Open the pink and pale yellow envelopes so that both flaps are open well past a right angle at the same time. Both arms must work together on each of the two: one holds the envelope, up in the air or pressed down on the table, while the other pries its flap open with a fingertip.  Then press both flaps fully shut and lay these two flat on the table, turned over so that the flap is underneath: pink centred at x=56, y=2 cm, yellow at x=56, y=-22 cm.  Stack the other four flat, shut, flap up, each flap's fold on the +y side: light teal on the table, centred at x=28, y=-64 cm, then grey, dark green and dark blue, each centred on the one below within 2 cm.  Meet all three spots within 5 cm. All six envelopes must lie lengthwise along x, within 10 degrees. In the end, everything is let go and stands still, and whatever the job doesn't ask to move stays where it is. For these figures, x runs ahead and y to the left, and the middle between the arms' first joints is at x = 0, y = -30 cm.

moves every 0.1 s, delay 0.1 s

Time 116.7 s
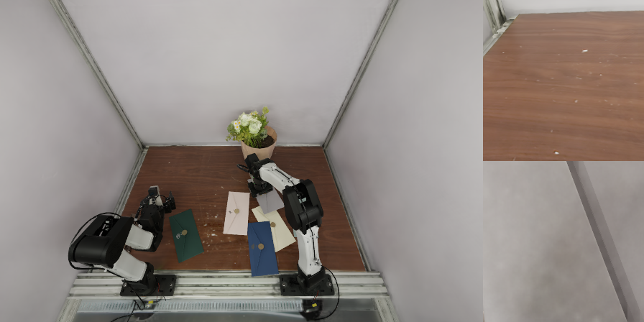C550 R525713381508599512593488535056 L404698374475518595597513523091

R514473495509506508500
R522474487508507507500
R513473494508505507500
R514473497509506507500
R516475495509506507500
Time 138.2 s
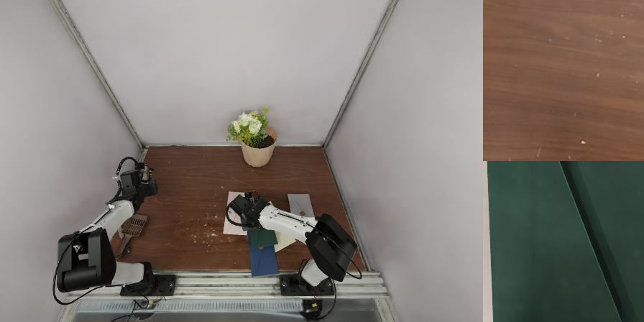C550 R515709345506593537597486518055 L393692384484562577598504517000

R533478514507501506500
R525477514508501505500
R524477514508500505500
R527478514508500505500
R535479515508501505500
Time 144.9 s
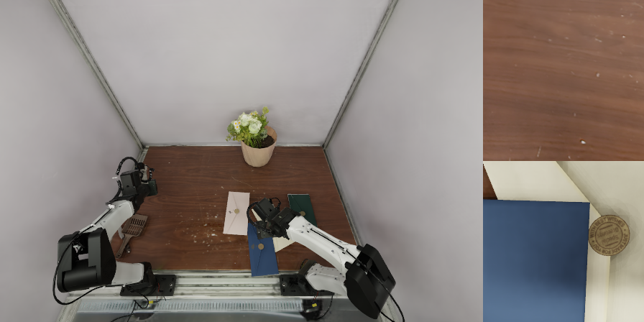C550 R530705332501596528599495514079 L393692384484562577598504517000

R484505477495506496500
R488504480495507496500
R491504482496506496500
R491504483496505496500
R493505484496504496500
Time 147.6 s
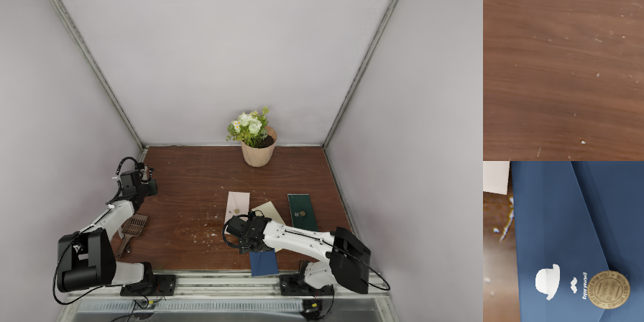C550 R515708317506598518599492511079 L393692384484562577598504517000

R502521506
R498518507502499502500
R499518507502498502500
R499515506502498502500
R498512506502498502500
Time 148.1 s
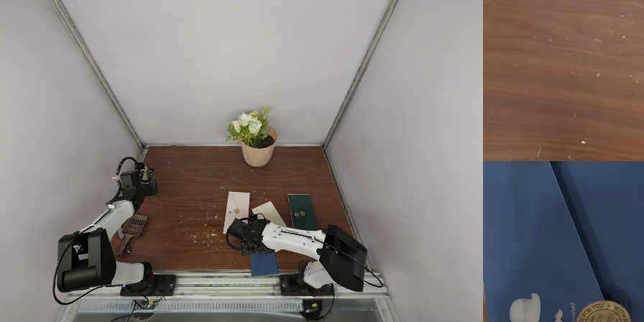C550 R517715318507598517599491510079 L393692384484562577598504517000

R498510504502498502500
R499511504
R500511503
R500512503
R500511503
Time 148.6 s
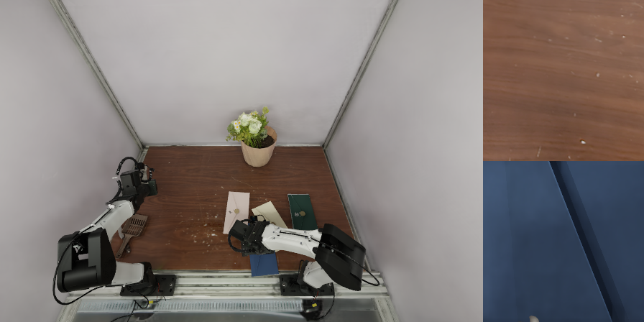C550 R517719318506598518599492510079 L393692384484562577598504517000

R499507503
R499504503
R499502503
R500502503
R500503502
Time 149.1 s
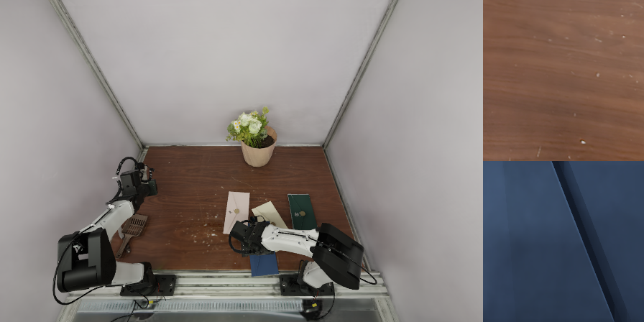C550 R517720318506598518599492510079 L393692384484562577598504517000

R501502502
R501502502
R501502501
R501502501
R501502500
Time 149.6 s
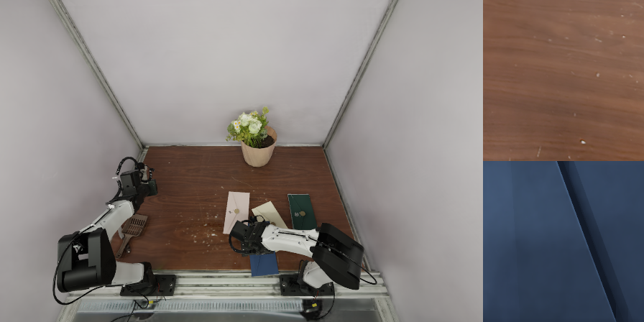C550 R517721319505598519599493512079 L393692384484562577598504517000

R501502500
R502502500500500500469
R502502500500500499469
R503501499499500499484
R504501499499501498494
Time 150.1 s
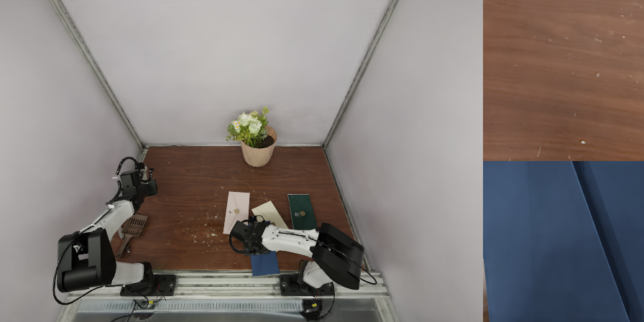C550 R516721319504598519599494512055 L393692384484562577598504517000

R503501499499500498494
R503501499499500498494
R503501499499500499504
R503501499
R503501499
R503501499
R503501498
R503501498
R503501498
R503501499
R503501499
R506496502499501499506 L514500497500505503506
R508492504 L527500493500510507500
R509484506 L538501489501514510500
R507476506 L543499489502516512500
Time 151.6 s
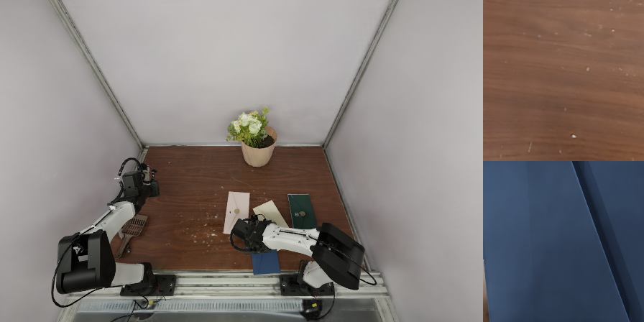C550 R518721320505598519599493510055 L397692383487562577599506512000

R505465509 L540498490502516512500
R501456512502498503500 L538498491502515513500
R509461518502498503500 L533498492502513512500
R520470521502498502500 L528499492502511511500
R530478524 L523499493502510510500
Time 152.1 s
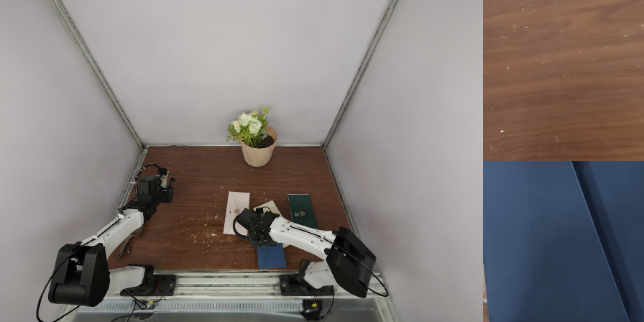C550 R526711326508598518599491507055 L417693378498560580597520488000

R519483517501497502500 L514499495502506508500
R516485519502496502500 L515499496502506507500
R517486521502496503500 L517499495502507508500
R523485528503497503500 L523499494502509508500
R516485524503496504500 L518499495502507507500
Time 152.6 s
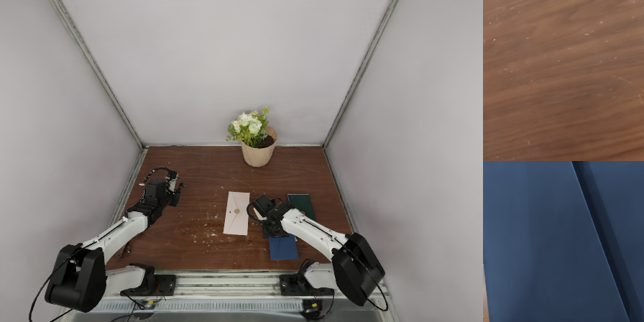C550 R538709332512598515599488504055 L424693375501560580594527479000

R514484525504495504500 L517499495502507507500
R515483529504495505500 L518499494502507507500
R520482534505496505500 L523499493502509508500
R514484530505496505500 L518499494502507507500
R513486530505494504500 L519499494502508508500
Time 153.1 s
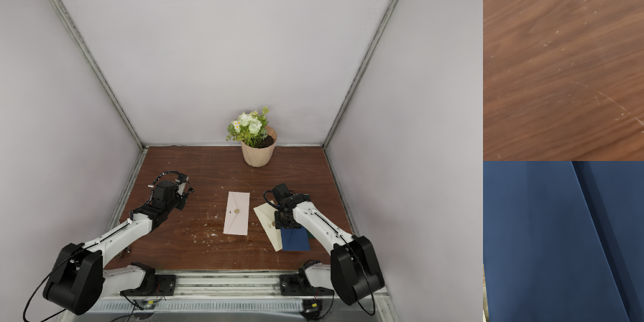C550 R553707340513598513599487500055 L435694373507559580588534467000

R515486533505494504500 L523500493502509509500
R514485534506495505500 L523500493502509508500
R517485537507496504500 L528501492502511509500
R518485538507495504500 L531502492502512511500
R519491539507495504500 L538502491501514512500
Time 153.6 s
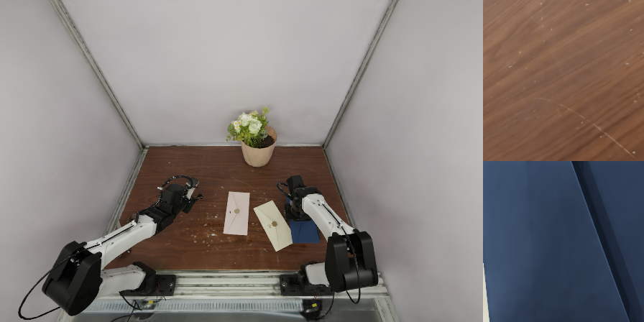C550 R562706346513599512599487501055 L444694369513558580580542457000

R518496538508495504500 L540502492501515513500
R507506531508495504500 L540498494502514513500
R498512526508495504500 L539497494503514513500
R493513522508495503500 L537499494502514512500
R492511517507496503500 L531500495502512511500
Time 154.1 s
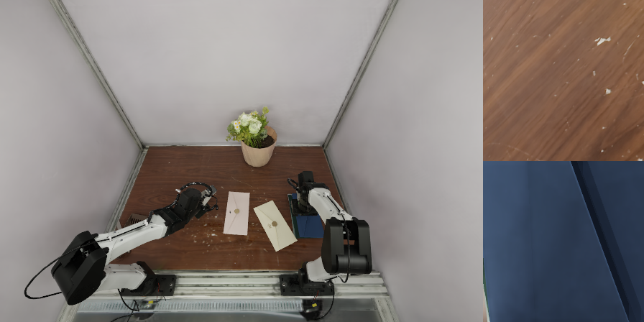C550 R570710353512599511599488502055 L461695364522560577563552442000

R492507517508497503500 L525500496501510510500
R492500518508498503500 L516500498501506508500
R492499517508498504500 L513500498501505507500
R492499516507498504500 L512500499501504507500
R492499514506498504500 L513500498501504506500
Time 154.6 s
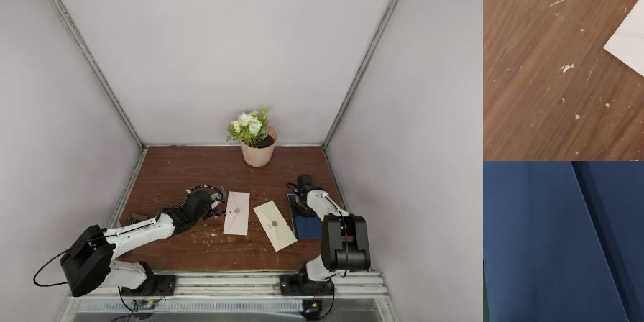C550 R570715354512598513599488503055 L470695361526561575551558436000

R492499513506498503500 L513500499501504505500
R492498513506498503500 L511500499501504505500
R492499513506498503500 L511500499500504505500
R492498513505498503500 L511500499500504505500
R492498513505498503500 L511500499500503504500
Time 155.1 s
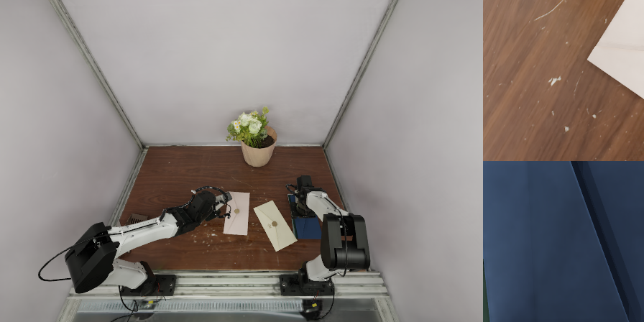C550 R570716354511598513599488503055 L474696360528561574545560433000

R492497513505498503500 L508501499500502504500
R493496513506499503500 L505501500500501503500
R493495513506499503500 L503500501
R493495512505499503500 L502500502
R492495512505498503500 L502500502
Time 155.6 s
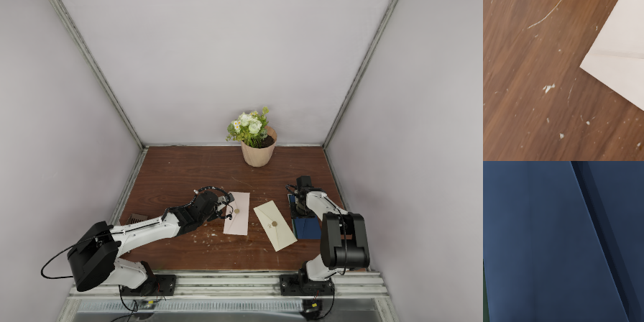C550 R570717354511598514599488503055 L476696360529562573542560432000

R493495511505499503500 L502500501
R494495510504499502500 L502500501
R496495508503499502500
R498495506
R500496505
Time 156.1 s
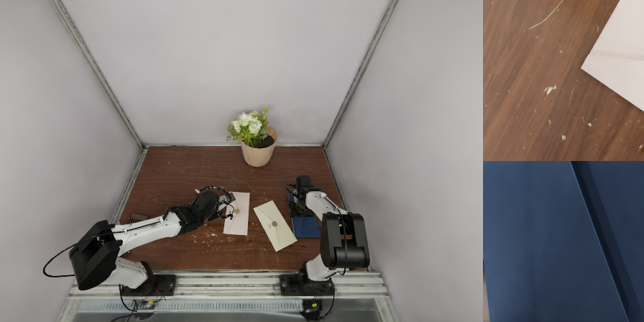C550 R568717356509598517599491504055 L476696360528562573541561433000

R500497503
R501498501
hold
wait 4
R500499500500500499526 L510505491502506505490
R500499500500500499526 L520509482504512510500
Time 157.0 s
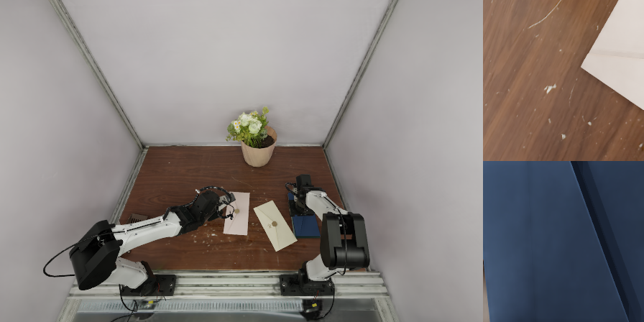C550 R568716357508598518600491504065 L476696360528562573540562432000

R501489499500500499515 L527513475505517514500
R501479499 L527514475506519515500
R491470499499501502500 L525514477507518516500
R481468497498501504500 L524514478508518516500
R467481493495501507500 L522512481508516514500
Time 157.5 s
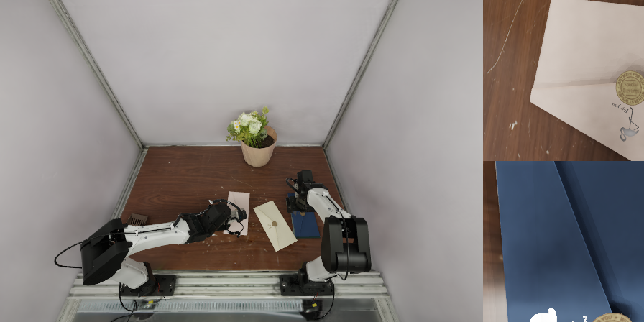C550 R567708360508597521600491504080 L487702348533565569512569429000

R458494489492502510500 L520508485507514512500
R454503489491503511500 L518505488507513510500
R467506490492504509500 L513502493505508507500
R466508493492504509500 L513505493505508506500
R463507494492504510500 L515509493505509507500
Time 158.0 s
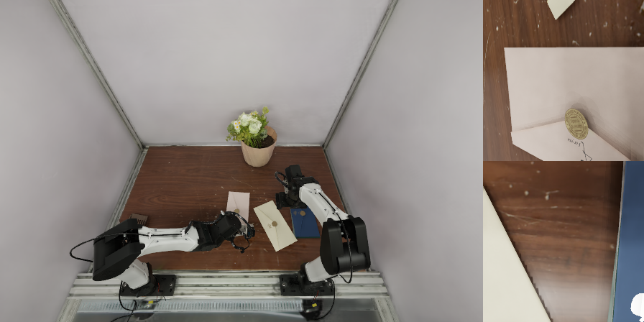C550 R553704360498598519600501506080 L494707341536566566487574434000

R455506497493504511500 L518513490505510508500
R465506496494503509500 L514510493503508506500
R466507496494504509500 L512510499503505503500
R463506498493504510500 L510512505
R454506500493504511500 L511518506
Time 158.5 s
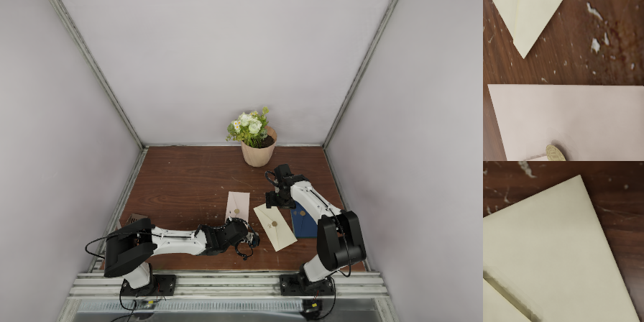C550 R539704359487598515599512504080 L500713337537567564474574438000

R464506499495503509500 L508514505
R465506499495504509500 L505505504
R462505500495504510500 L504496503
R454505502495503511500 L503495503
R462505502495503509500 L502496502
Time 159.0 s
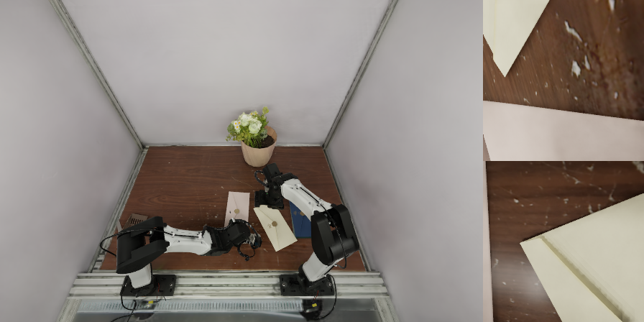C550 R523705359476596510597524502080 L502717338537567565473574439000

R463505503495503509500 L501497502
R461505503495504510500 L500498502
R456505503495503511500 L500498501
R462506501496502509500 L499499501
R467505502496503508500
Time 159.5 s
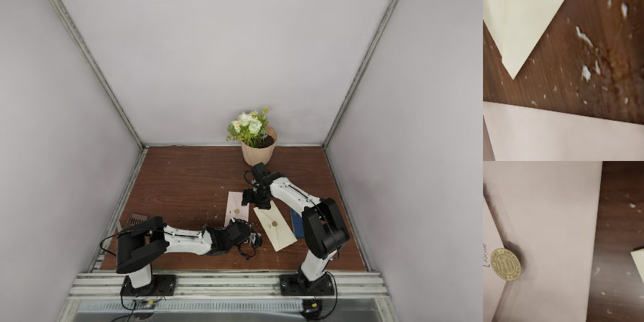C550 R510705360466594508594534500080 L502717338538566565474575439000

R472505503496503507500
R473505503497502507500
R476506502497502506500
R480506501497501505500
R482506501497501504500
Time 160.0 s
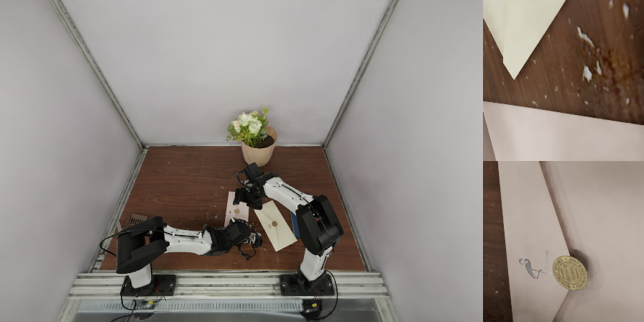C550 R501705361459591507591541498080 L502717338538566565474575439000

R484506502497501504500
R485507501497501503500
R485507501497501503500
R485507500498501503500
R488507500498501503500
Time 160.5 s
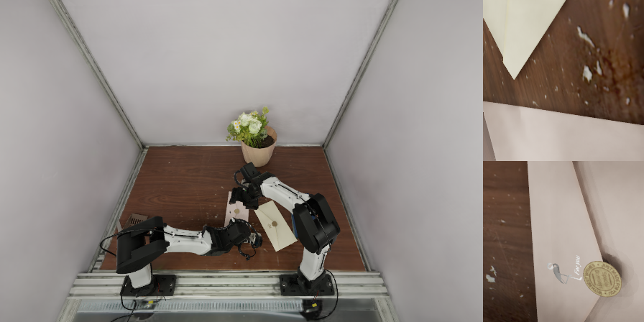C550 R497705361456590506590544496080 L502717338538566565474575439000

R492507500
R495508500
R496508500
R496509499
R496509499
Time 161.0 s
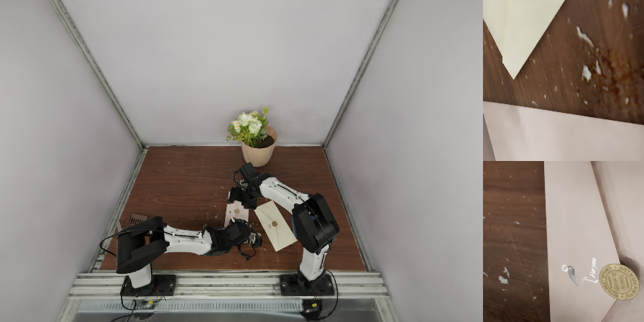C550 R495704361454589506589546496080 L502717338538566565474575439000

R497508499
R498505499
R499502499
hold
hold
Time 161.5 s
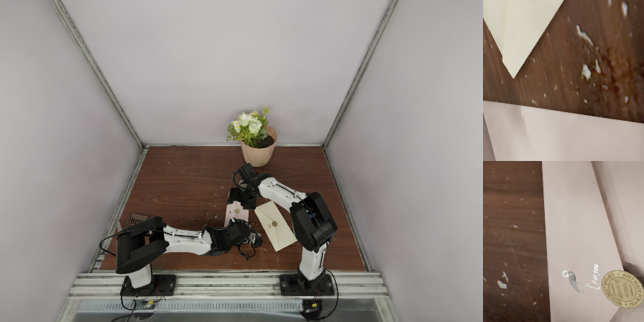C550 R494706361454589505589546495080 L502717338538566565474575439000

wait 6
R497508500500499499500 L498506499
R493514501 L496512499
R491519502 L495516498
R491519503500499500500 L496517498
R495512504 L499514498
R498511503 L499515498
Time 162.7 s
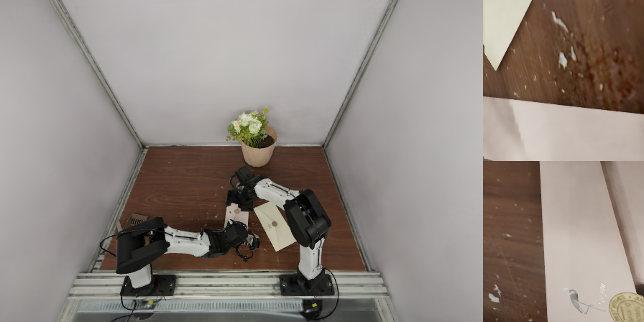C550 R491712361455589503589546496080 L500719337538566565474575439000

R499509501 L498517498
R500510500 L496519498
R500509500 L497517498
R500508500 L498515498
R500508500 L499515498
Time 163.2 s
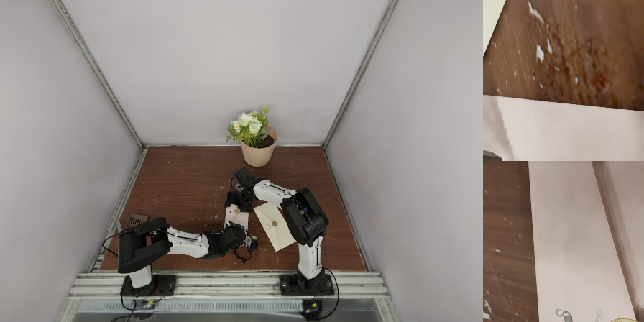C550 R490715362454589503589546496080 L498722337538565565475576440000

R501509499 L497517497
R501510499 L496519497
R501508499 L498516498
R501505500 L500512498
R501503500 L499512498
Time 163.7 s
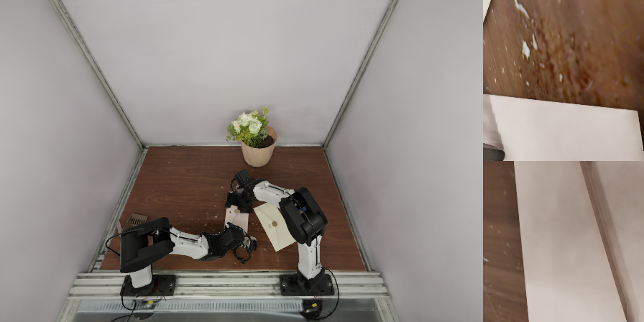C550 R490717362454589503589546496080 L498724337539564566476576440000

R501502500 L499512497499500503500
R501502499 L499512497499500503500
R501502499 L499512497499500503500
R501503499 L499512498498500503500
R501502499 L498511497497500503500
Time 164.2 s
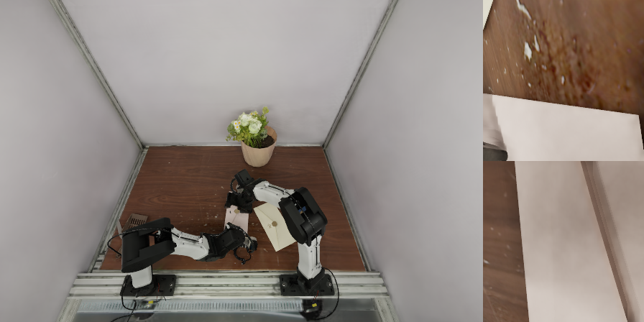C550 R490718362454589504589546496080 L498724337538563568476577441000

L498511497497501503500
L497511497496501503500
L497511497496501503500
L497511496496501503500
L498511496496501503500
L498510496496501503500
L497510496496501503500
L497510496496501503500
L497510496496501503500
R500499499 L496513495496501503500
R499497499 L495515494496501503500
R496497500 L495515494496501503500
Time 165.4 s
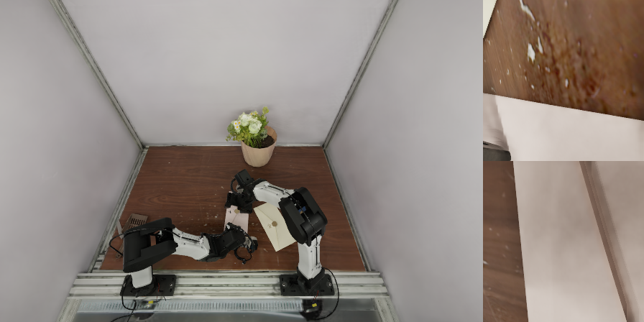C550 R490718362454589504589546496080 L498724338538562569477578442000

R492497500 L494515494496501503500
R488497500 L494515494496501504500
R485497501 L493515494496501504500
R488494503 L493515493495502504500
R492491504 L493515493495502504500
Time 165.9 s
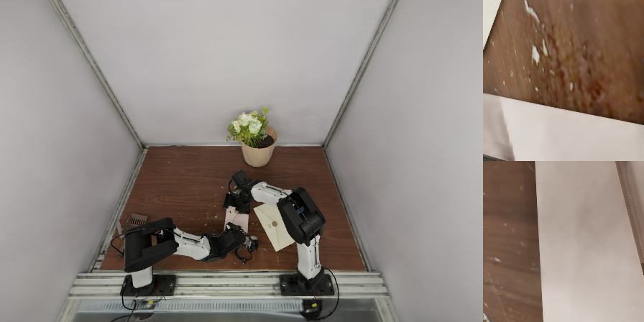C550 R487718361454589503589546497080 L499724338538561569478579443000

R494486504 L493516493495502504500
R494481504 L493515493495502504500
R487473505 L493515493495502504500
R481468505 L493515493495502504500
R471468506 L493515493495502504500
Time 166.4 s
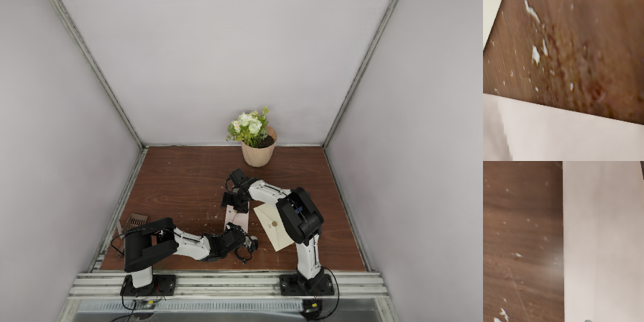C550 R484713362454589503589546496080 L499724338538561569478579443000

R467474504 L493515493495502504500
R467486504 L493515492495502504500
R470494504 L494515492495502504500
R477497504 L494515492495502504500
R488495504 L493515493495502504500
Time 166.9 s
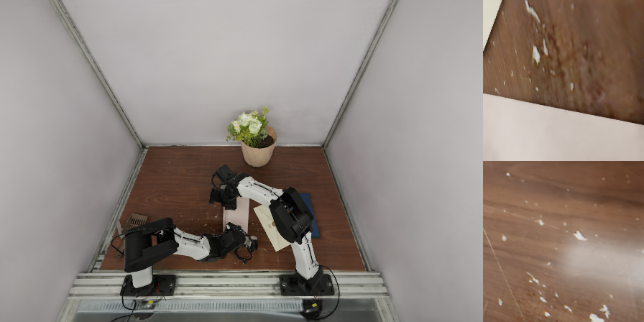C550 R472709362454589502589546498080 L499724338538561569478579443000

R490495505 L493515493495502504500
R491496506 L493515493495502504500
R489497506 L494515493495502504500
R489497505 L494515492495502504500
R489495506 L494515492495502504500
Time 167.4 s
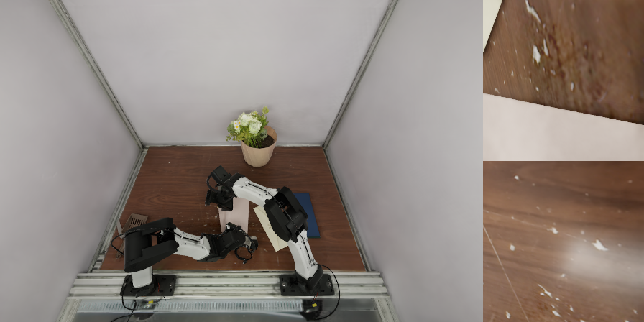C550 R468712361455589501589545496080 L499724338538561569478579443000

R488494508503501501500 L493515493495502504500
R488494509503501501500 L493515493495502504500
R490493508503501501500 L493515493495502504500
R492492508503501502500 L494515492495502504500
R494490508503501502500 L493515492495502505500
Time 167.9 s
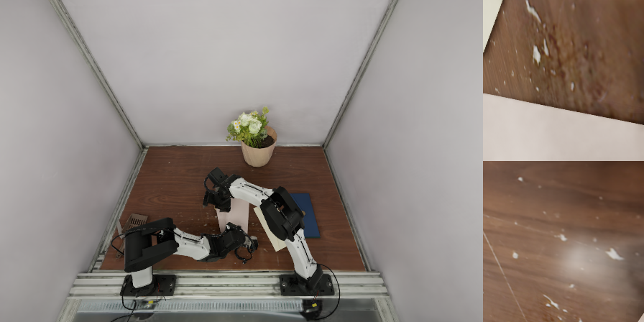C550 R466714361456590501590544496080 L499724338538561569478579443000

R494489508504501502500 L493515493495502504500
R495490508503500502500 L493515493495502504500
R495490508503500502500 L493515493495502505500
R495491507503500502500 L494515492495502505500
R497494505 L493515493495502505500
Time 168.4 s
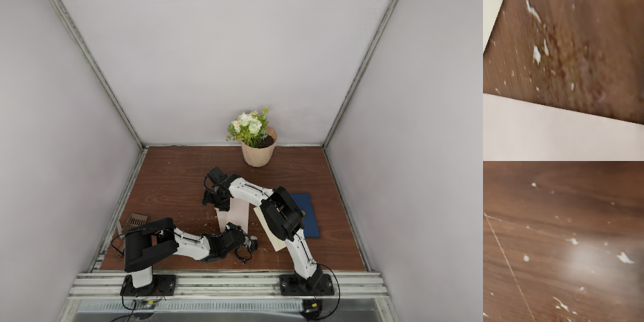C550 R465712362455589502589545496080 L499724338538561569478579443000

R500498502 L493515493495502505500
L493515493495502505500
L493515493495502505500
L493515493495502505500
L493515493495502505500
L494515492495502505500
L494515493495502505500
R500488500 L495508495495502505500
R500478501 L497501497495502505500
R508468498501499498500 L497494497495502504500
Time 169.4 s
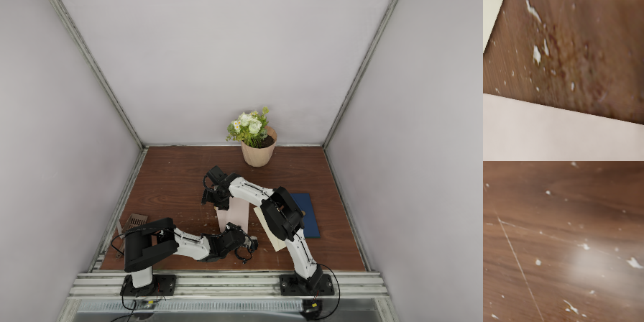C550 R464709364454589504588546497080 L499724338538561569478579443000

R518464492501497496500 L497486495495502504500
R535476485502495492500 L493483493496502502500
R544483481503493491500 L491478493497501501500
R551492480504491489500 L492474494
R542500484503493491500 L495475497501499497500
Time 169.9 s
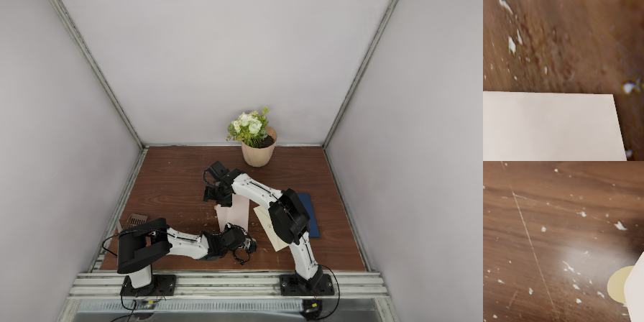C550 R470701361457590505590542503080 L496723335536568564471573439000

R541504484503493490500 L494474499502499496500
R543505483503492490500 L493473499502499496500
R549504481504491489500 L493470498502499496500
R539499486504493492500 L497471500503498495500
R539499486504493492500 L496470498503497493500
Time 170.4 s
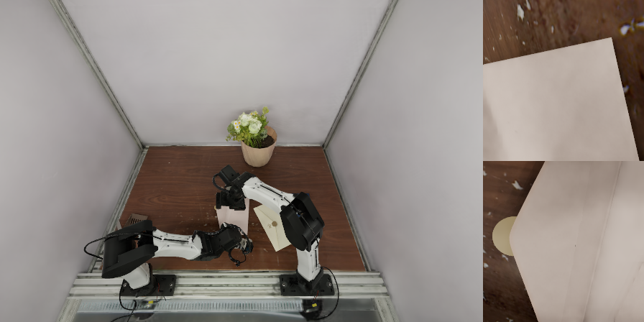C550 R485703356467594506594532512080 L492719333535569563470572438000

R541501484504492491500 L493469496503496492500
R549505481504491489500 L490465495503495491500
R539502485503493491500 L494467499504495491500
R539502486504493491500 L495469501504493488500
R542503484504492490500 L494471501504491486500
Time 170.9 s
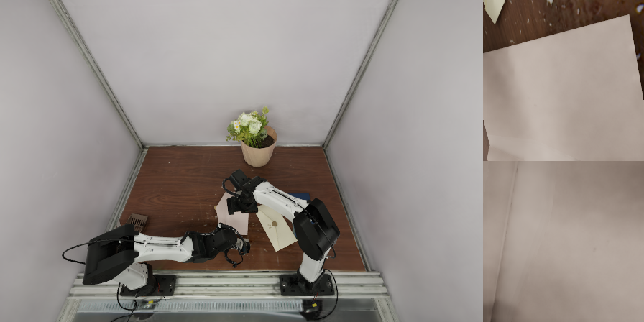C550 R498703353476597509595522522080 L490712331538568563475573437000

R550506480504491489500 L493469500504489483500
R539503486503493492500 L497469502504490485500
R539503486503493491500 L498468503504489483500
R541505484504492490500 L497469503504488482500
R549507480504491489500 L495468502505487480500
